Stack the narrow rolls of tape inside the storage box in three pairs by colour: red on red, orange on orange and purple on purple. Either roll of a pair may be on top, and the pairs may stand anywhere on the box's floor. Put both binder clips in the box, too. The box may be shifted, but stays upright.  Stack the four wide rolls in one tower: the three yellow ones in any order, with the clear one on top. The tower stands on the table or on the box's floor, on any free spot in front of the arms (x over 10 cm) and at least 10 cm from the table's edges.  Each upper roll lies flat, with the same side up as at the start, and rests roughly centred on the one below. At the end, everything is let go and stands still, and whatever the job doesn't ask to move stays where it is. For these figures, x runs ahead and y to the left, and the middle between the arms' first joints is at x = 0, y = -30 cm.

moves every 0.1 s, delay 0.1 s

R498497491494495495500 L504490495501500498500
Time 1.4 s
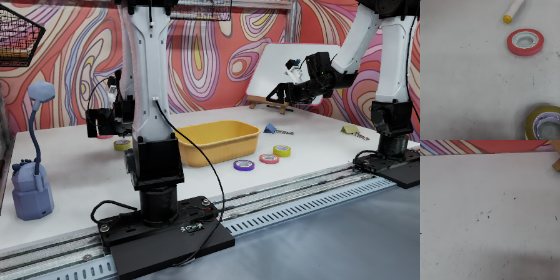C519 R558560530440539570579516560092 L430563451441539571580514559092

R495493481489490490500 L507480491502500497500
R492490469479481480500 L513467482506500494500
R489488460473473472500 L518463476507500490500
R489504448466467463500 L519476475504500488500
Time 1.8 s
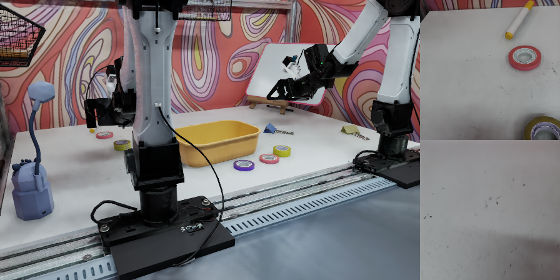C519 R556556527439551560575513565092 L432553448441535573579510560092

R495524434460464456500 L517491479500500488500
R501535423457464449500 L512510487495501490500
R506533419457463445500 L508516493494501492500
R512523424466469451484 L505512497496501495500
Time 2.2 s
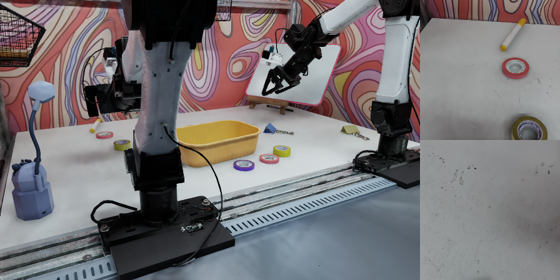C519 R549554518450582526556508582092 L436546443443535574580501560092

R519513433474475459484 L503506499498500497500
R525509449482485471492 L502502500
R524505468487493481500
R519503482492497489500
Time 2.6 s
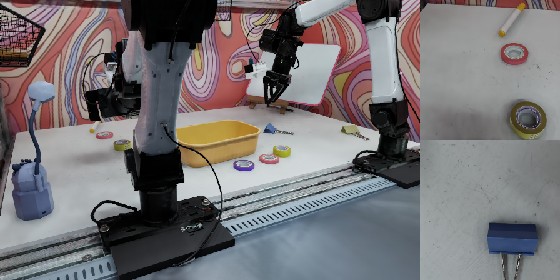C519 R549558504478598499539509592077 L437549442445539573580501560092

R512501488494498493500 L500498501
R508500492496498496500 L500497501
R506500493496498497500 L500497501
R504500494497499497500 L499497501
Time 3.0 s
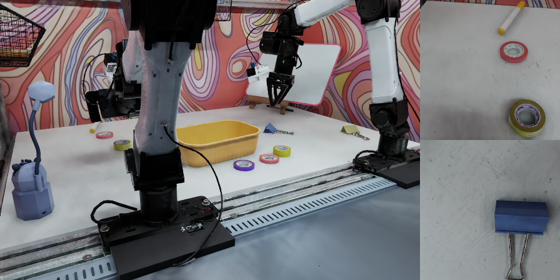C519 R552558501484599495538510592077 L437549442445540573580500560092

R503500496498499498500 L499497501
R502500498 L499497501
L499497501
L499497501
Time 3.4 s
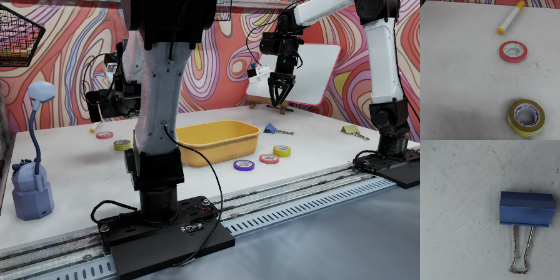C519 R553558500486599493537512592077 L437549442445540573580500560092

L499497501
L499497501
L500498501
L500499500
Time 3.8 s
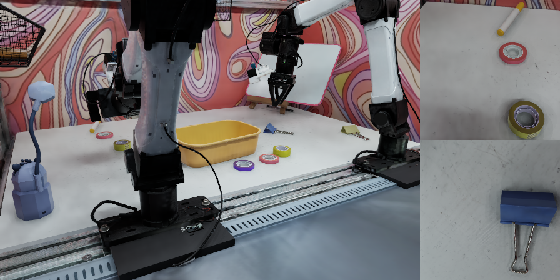C519 R553558500486599493537512592077 L437549442445540574580500560092

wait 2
R492506511505502507500
R485512521510503514500
R483525526512504516500
R484531529512505517500
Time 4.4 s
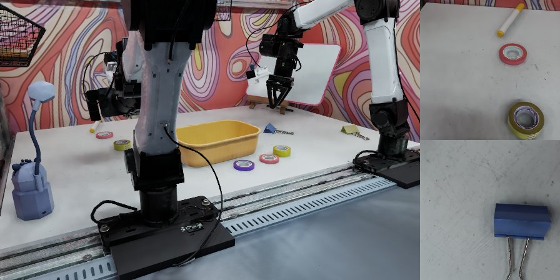C519 R551562502482598496537510592077 L437548442445539574580500560092

R485529527513505516500
R487528523512505515500
R490524516510503512500
R492519512509503511500
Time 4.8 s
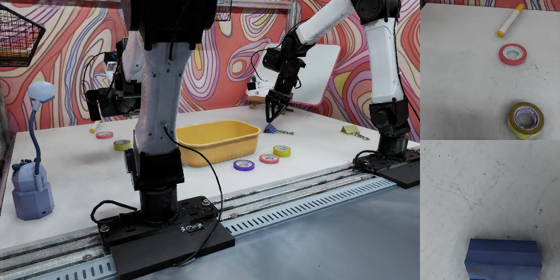C519 R550574506473596504539507592077 L437548442445539574580500560092

R492513511508502509500
R494511508507502508500
R494508508506502508500
R495509506505502507500
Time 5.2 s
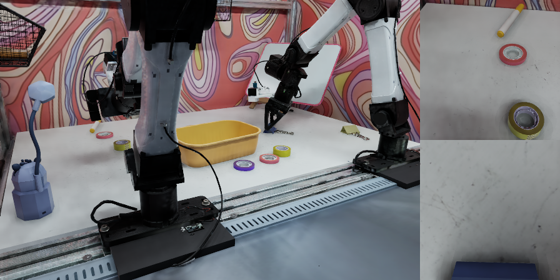C519 R549579507468594510539503592077 L437548442445539574580500560092

R497510503504502506500
R499511501503502506500
R503513496501502504500
R505512493499502503500
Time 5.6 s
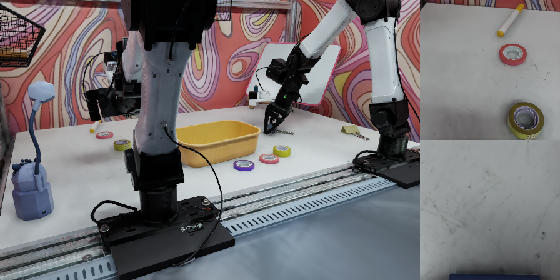C519 R548582508465593514538501592077 L437548442445539574580500560092

R506511491498502501500
R508511490497502500500
R508511490496502499500
R508511490496502499500
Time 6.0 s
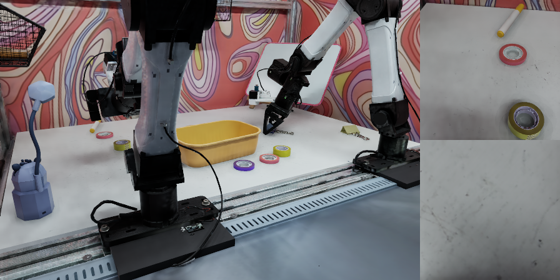C519 R548582508462591516538500592077 L437548442445539574580500560092

R508511490496502499500
R508511490496502499500
R508511490496502499500
R508511491496502498500
R508511491496502498500
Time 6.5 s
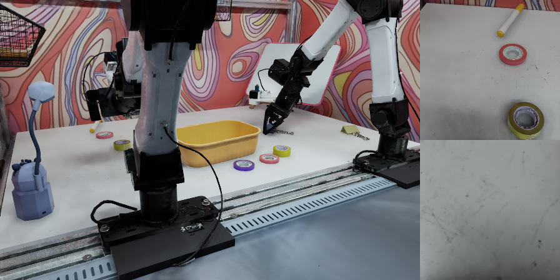C519 R548582508461591517539500592077 L437548442445539574580500560092

R508511490496502497465
R508511490495502497465
R508511491496502497481
R509511491496502497493
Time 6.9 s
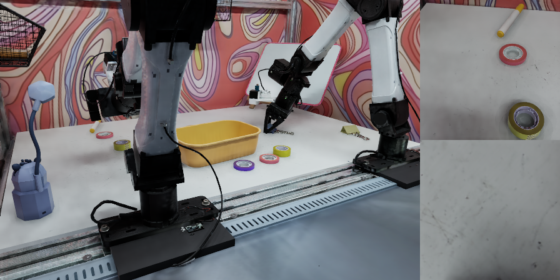C519 R547582508460590517539500592050 L437548442445539574580500560092

R508511491496502497493
R508511491496501497493
R505491495497501497490
R501472500499501497490
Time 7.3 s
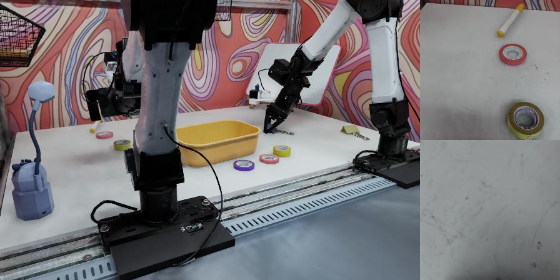C519 R548582508460590517539500592049 L437548442445539574580500560092

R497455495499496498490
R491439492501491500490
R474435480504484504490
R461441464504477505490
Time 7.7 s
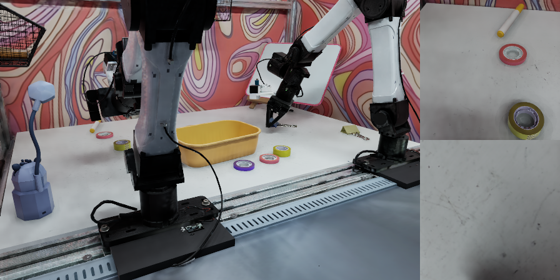C519 R548574507464593512537502593046 L437548442445539574580500560092

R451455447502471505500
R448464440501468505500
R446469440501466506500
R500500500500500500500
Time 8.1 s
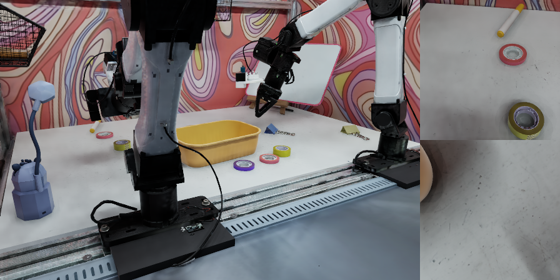C519 R534564491461592502509502600039 L437548442445539574580500560092

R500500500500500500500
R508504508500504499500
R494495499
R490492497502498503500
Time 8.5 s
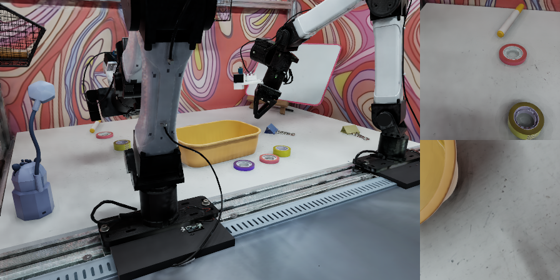C519 R534565488463593499506503600039 L437548442445539574580500560092

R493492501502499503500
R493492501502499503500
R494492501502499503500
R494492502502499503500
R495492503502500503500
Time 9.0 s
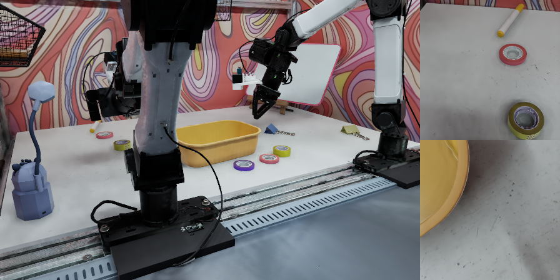C519 R533565487463593498504503600039 L437548442445539574580500560092

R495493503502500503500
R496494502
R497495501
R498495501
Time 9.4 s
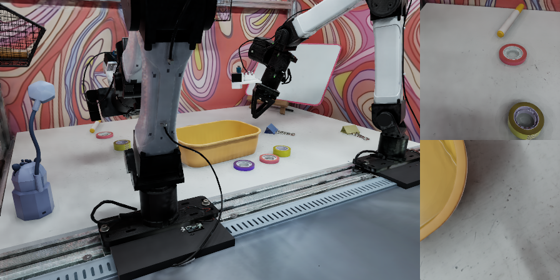C519 R533564488462592499504502600039 L437548442445539574580500560092

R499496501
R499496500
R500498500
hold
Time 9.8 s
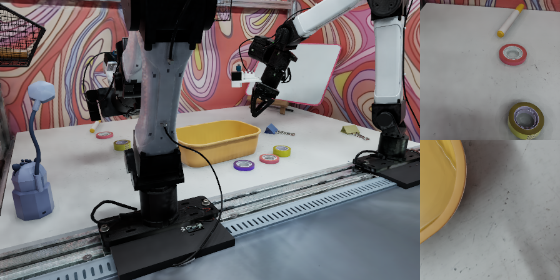C519 R532563488460592500504502600039 L437548442445539574580500560092

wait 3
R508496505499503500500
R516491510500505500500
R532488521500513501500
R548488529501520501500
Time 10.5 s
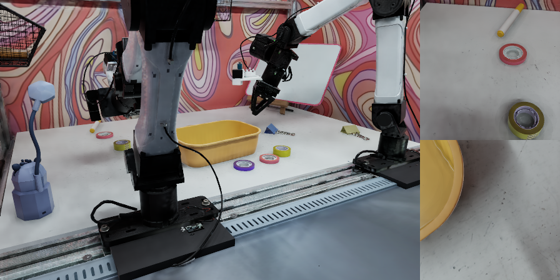C519 R533561490459591502506501600039 L437548442445539574580500560092

R557494531500524500500
R559501529499525499500
R546506523499519498538
R536509517499514498538
